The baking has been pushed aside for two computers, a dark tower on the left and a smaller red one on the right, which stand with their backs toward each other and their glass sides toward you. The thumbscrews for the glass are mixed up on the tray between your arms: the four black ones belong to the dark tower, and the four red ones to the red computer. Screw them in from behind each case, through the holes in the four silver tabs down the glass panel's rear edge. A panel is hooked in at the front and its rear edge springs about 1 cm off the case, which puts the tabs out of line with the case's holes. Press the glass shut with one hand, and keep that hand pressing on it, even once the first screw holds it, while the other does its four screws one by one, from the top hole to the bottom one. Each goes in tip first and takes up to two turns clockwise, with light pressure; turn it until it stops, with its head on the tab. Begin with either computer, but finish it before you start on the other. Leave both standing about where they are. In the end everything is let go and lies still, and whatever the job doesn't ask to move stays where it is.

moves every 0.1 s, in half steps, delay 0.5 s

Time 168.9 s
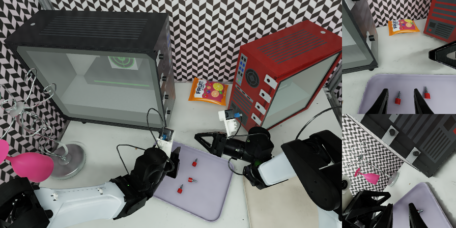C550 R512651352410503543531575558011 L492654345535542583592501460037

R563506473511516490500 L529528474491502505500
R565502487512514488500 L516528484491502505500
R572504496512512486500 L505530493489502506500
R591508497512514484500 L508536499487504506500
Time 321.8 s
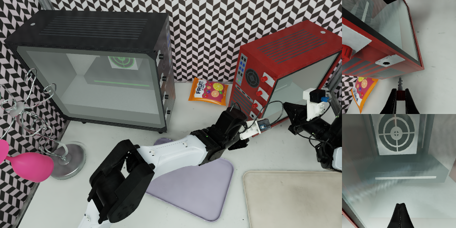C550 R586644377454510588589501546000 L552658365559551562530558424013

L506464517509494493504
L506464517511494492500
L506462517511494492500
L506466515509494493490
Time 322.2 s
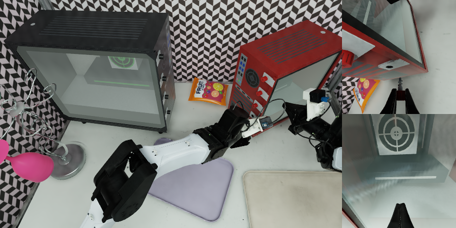C550 R586644377454510588589501546000 L553657367557551564531559425013

L508472511507496493490
L505482507505498495504
L502494502
hold
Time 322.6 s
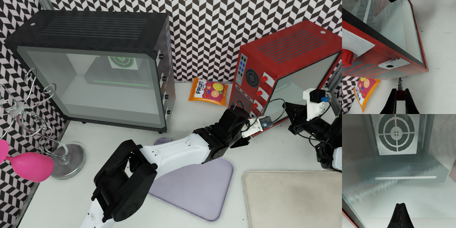C550 R586644377454510588589501546000 L553657368557551565532559426013

L502504498500500500490
L502504498
L500506498498500500504
L500504498
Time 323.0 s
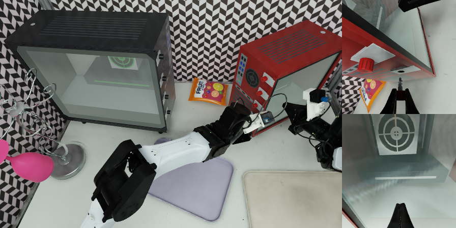C550 R586644377454510588589501546000 L553653370556547568535561429013

hold
L498502500498500500490
L502502500
L506502499498500500504
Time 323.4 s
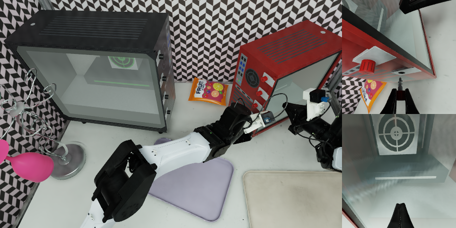C550 R586644377454510588589501546000 L554652370557546568535561429013

L508502499
L508500499
L508500497498500500490
L506500497
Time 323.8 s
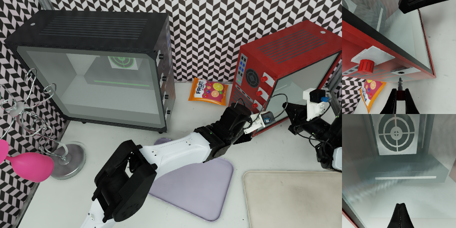C550 R586644377454510588589501546000 L554652369557546568535561429013

L504500499498500500504
hold
hold
L502500500498500502490
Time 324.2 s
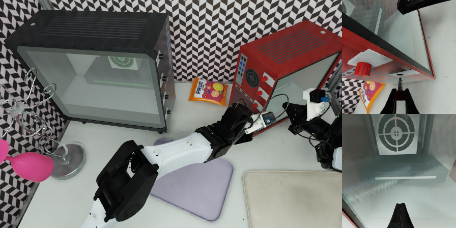C550 R586644377454510588589501546000 L555653370557546568535561429013

hold
L500500500498498500504
hold
hold
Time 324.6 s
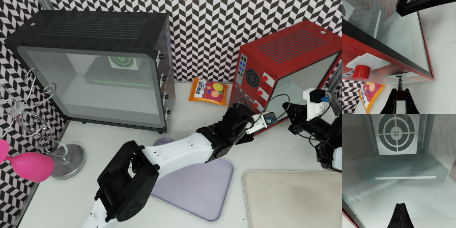C550 R586644377454510588589501546000 L555653369557546568535561429013

L500500500500500500490
hold
L500500500500500500504
R498502502 L502500502
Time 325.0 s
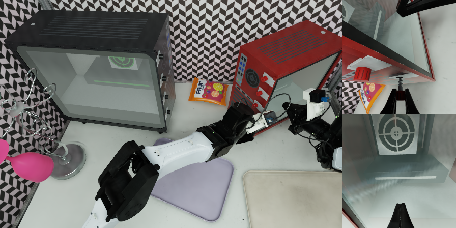C550 R586644377454510588589501546000 L556653370557547568535561429013

hold
L503498504500500500490
L503498504
L505498503500500500504
